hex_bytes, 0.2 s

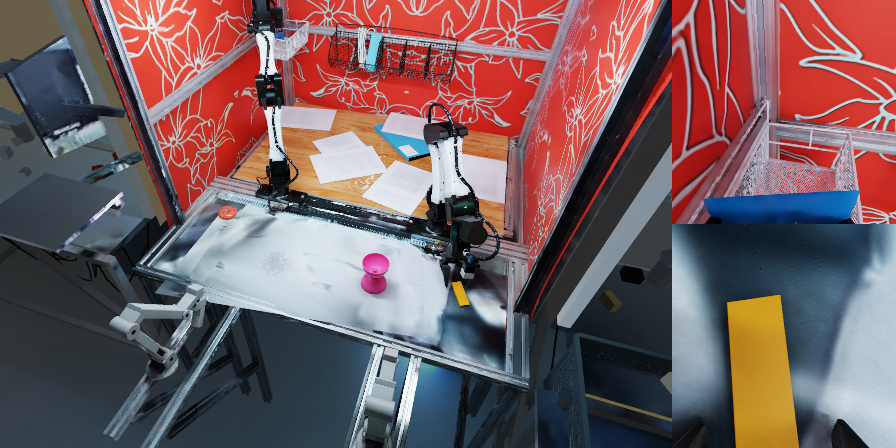R 383 1018 797, -6 80 -60, -100 -4 4, 63. L -252 520 1791, 12 9 99, 99 -1 -12, 53. Camera 1031, 0 69 72, 100 0 0

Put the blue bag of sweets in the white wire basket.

80E8067F780380A8025A473E7FD84880874E7F0DD6
